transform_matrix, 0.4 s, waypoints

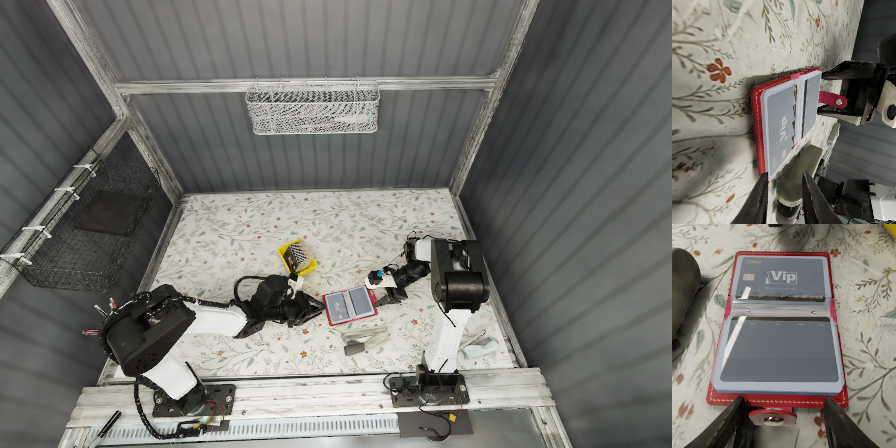R 269 -196 15, -16 72 -67, 97 23 1, 54. L 218 -23 47, 20 -83 -52, 13 -51 85, 25. Camera -137 -67 886, 63 -1 -78, -4 -100 -1
right matrix: -0.160 0.974 -0.163 0.269 0.654 0.228 0.722 -0.196 0.740 0.009 -0.673 0.015; gripper: 0.054
left matrix: 0.971 0.130 0.201 0.218 0.240 -0.508 -0.827 -0.023 -0.005 0.851 -0.525 0.047; gripper: 0.025

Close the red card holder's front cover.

right matrix: -0.158 0.971 -0.177 0.266 0.666 0.237 0.708 -0.197 0.729 -0.006 -0.684 0.012; gripper: 0.055
left matrix: 0.977 0.119 0.179 0.209 0.215 -0.519 -0.827 -0.010 -0.006 0.846 -0.532 0.033
